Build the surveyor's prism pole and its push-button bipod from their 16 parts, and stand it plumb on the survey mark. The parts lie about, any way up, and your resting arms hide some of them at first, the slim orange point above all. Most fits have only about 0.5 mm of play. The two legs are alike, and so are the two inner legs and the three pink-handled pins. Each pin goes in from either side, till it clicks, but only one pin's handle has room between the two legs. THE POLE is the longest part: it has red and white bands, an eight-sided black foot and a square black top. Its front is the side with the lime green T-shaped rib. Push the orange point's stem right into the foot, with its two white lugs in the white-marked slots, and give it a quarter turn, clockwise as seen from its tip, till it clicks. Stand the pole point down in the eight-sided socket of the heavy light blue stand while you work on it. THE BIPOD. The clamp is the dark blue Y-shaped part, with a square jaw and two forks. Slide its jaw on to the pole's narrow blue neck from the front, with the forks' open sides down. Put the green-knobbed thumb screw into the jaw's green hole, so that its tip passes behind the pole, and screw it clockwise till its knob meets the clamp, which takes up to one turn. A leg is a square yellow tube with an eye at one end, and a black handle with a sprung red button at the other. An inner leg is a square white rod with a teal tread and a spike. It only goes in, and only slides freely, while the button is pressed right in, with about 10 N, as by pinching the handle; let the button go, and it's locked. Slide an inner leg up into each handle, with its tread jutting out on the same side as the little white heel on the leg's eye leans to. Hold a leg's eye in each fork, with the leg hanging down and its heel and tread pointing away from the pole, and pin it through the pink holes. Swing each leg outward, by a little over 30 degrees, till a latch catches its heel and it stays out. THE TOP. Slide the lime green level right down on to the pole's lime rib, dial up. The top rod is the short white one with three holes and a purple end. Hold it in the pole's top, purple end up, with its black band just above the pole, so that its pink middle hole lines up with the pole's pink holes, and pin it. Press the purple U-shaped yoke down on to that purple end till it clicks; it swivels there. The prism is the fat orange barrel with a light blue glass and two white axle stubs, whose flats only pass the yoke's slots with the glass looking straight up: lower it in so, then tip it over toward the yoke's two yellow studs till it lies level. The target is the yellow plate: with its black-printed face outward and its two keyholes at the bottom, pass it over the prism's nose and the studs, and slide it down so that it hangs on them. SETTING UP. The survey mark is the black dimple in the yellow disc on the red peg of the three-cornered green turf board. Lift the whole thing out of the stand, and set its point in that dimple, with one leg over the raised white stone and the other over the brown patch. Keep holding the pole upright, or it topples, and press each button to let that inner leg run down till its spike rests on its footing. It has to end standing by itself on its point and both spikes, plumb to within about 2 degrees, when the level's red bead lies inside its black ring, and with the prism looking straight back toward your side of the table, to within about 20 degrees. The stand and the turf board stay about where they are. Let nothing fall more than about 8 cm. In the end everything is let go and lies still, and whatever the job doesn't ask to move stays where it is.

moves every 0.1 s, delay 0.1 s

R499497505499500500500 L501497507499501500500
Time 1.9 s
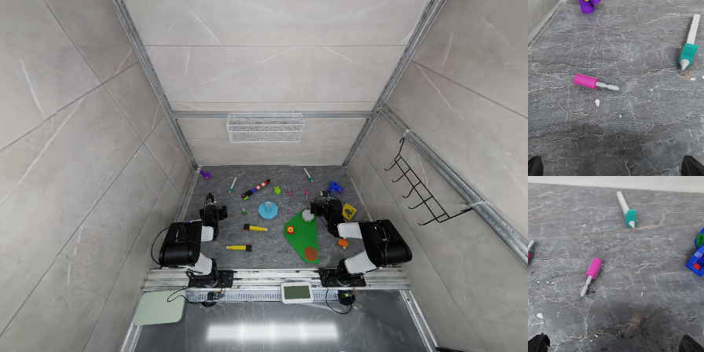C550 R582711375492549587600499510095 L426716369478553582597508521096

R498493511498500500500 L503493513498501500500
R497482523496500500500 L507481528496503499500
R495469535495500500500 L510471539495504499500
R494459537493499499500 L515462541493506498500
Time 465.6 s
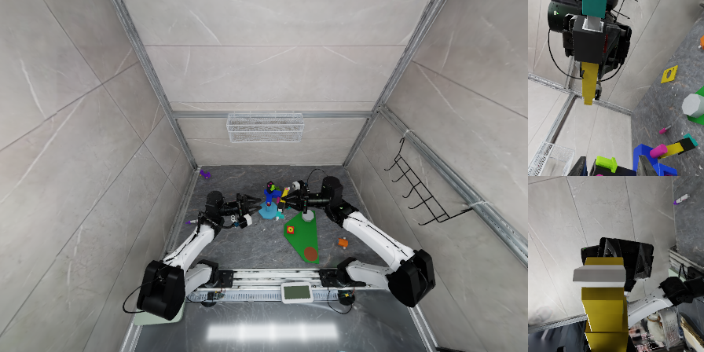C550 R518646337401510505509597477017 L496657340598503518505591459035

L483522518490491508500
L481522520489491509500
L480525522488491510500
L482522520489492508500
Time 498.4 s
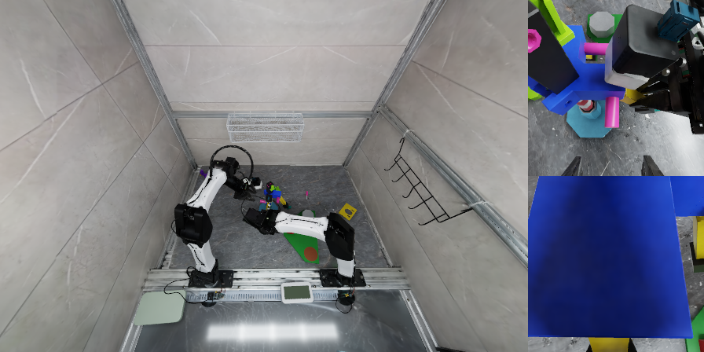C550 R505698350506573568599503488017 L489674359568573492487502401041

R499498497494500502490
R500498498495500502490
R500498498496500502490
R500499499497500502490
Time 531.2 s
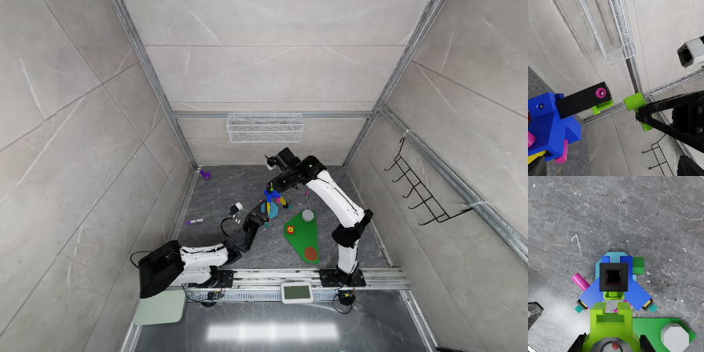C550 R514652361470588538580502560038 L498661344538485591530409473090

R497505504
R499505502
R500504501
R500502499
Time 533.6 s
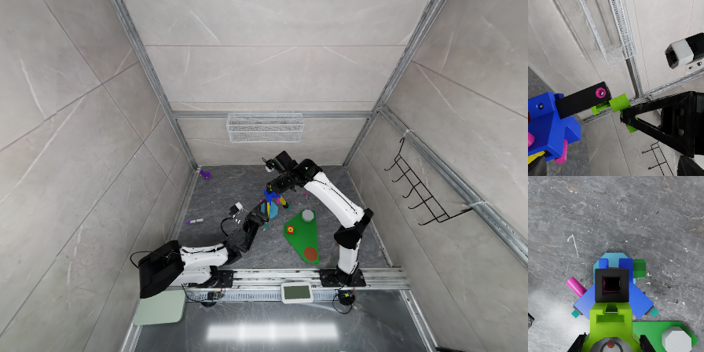C550 R513655362470587538580501560038 L498661344538485591530409473090

hold
hold
hold
hold
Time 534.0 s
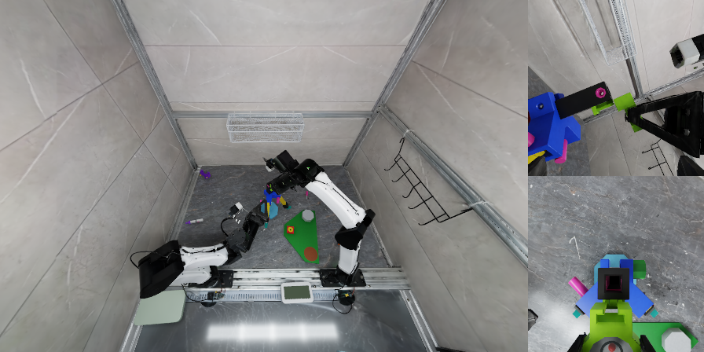C550 R513655361470587538579501561038 L498661344538485591530409473090

hold
R500501500
R500502500
R500503501
R500504501
R500505501
R500506500
R501507500
R501507500
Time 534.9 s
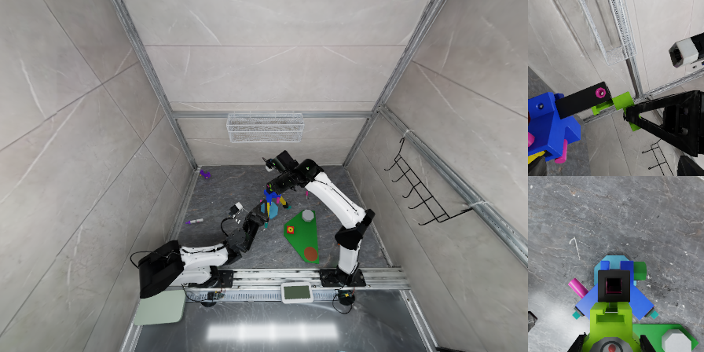C550 R513656362469587538579501561038 L498661344538485591530409473090

R500500500
R500500500500500500490
hold
R500503500
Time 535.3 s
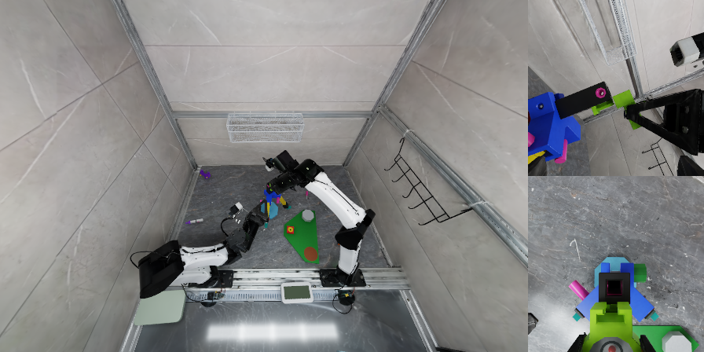C550 R513655362469586539579501561038 L498661344538485591530409473090

R500503500
R501503500
R501504499
R502504499
R503505499498500498490
R504505498
R504504498
R503504498
R503504498
R503504499
R504504499
R504504499
R505504498
R504504497
R503504496
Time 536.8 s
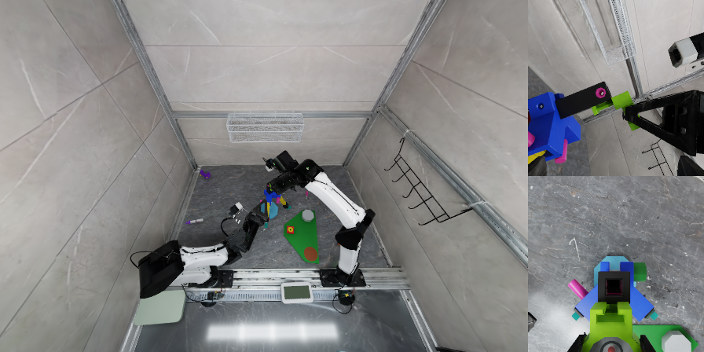C550 R513656362469587539579501561038 L498661344538485591530409473090

R502504497
R501504497
R502504498
R502504498
R502504498
R503504498
R503504498
R503504498
R503504498
R503503498
R500500500500500500490
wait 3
R500499500
R500497500
R500495500
R500494500
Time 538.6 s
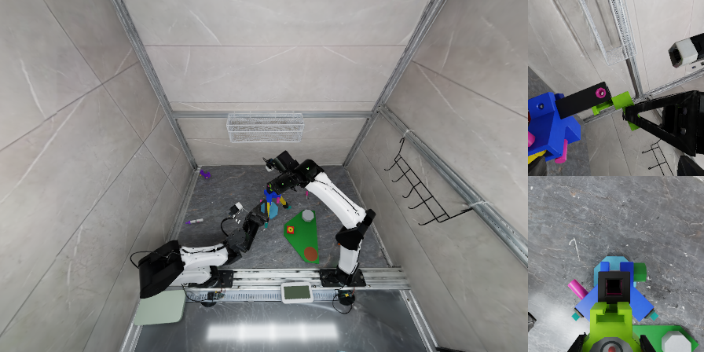C550 R513656362469587539579501561038 L498661344538485591530409473090

R499494501
R497494504
R495495506
R493494507503500503490
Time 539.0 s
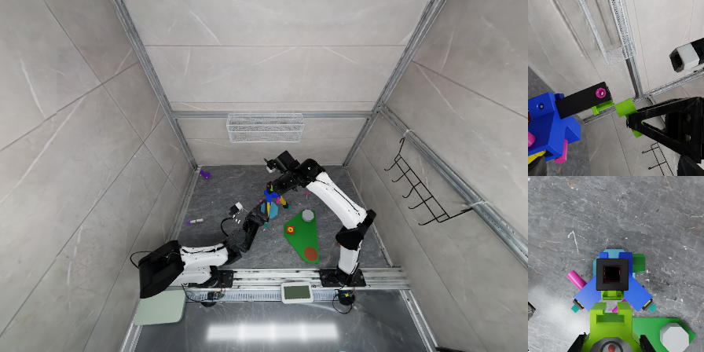C550 R515655360471588537579501561038 L498661344538485591530409473090

R493494508503500503490
R493494508503500503490
R493494508503500503490
R494495506503500502490
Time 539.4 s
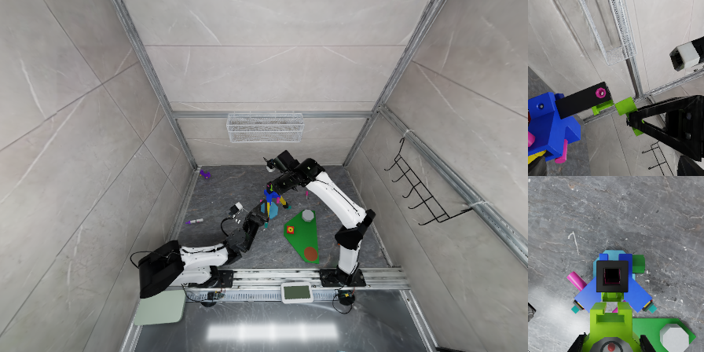C550 R515655361471588537579501561038 L498661344538485591530409473090

R496496504
R497497503
R498498502
hold
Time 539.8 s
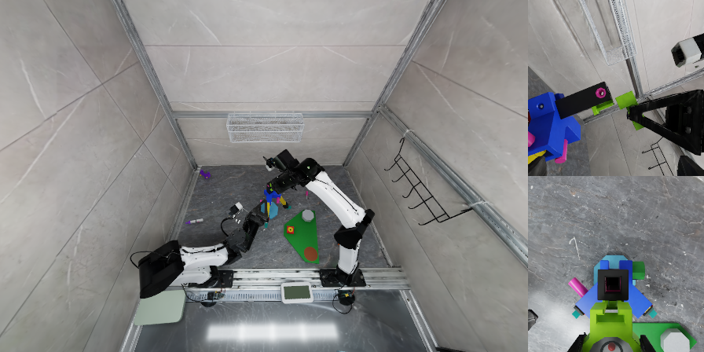C550 R513654362469587539579501561038 L498661344538485591530409473090

hold
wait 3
R501502499
R502504499
R502504499
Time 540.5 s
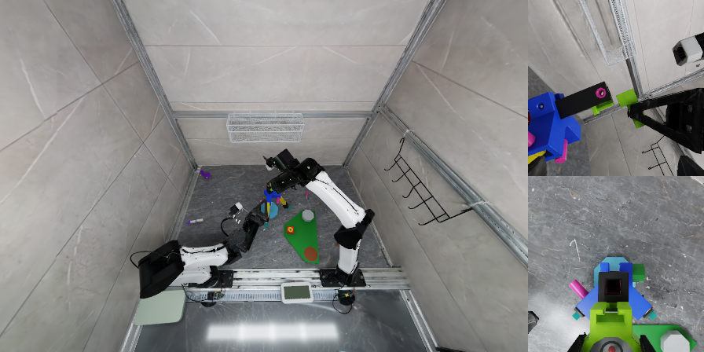C550 R513654363468586539579501561038 L498661344538485591530409473090

R503504498
R503501497
R503500497
R504501497
